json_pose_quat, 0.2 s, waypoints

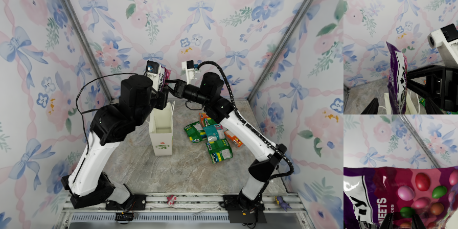R 359 98 495, 42 91 6, 70 -28 -66, 24. L 298 125 529, 93 -26 -25, -28 -96 -7, 63. Camera -116 78 887, 62 -1 -78, 0 -100 1
{"right": {"position": [0.359, 0.098, 0.495], "rotation": [0.582, -0.671, -0.142, -0.437], "gripper": 0.024}, "left": {"position": [0.298, 0.125, 0.529], "rotation": [0.059, 0.781, -0.134, 0.607], "gripper": 0.063}}

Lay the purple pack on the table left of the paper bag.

{"right": {"position": [0.359, 0.098, 0.493], "rotation": [0.579, -0.673, -0.143, -0.437], "gripper": 0.022}, "left": {"position": [0.316, 0.129, 0.521], "rotation": [-0.009, 0.803, -0.112, 0.585], "gripper": 0.061}}
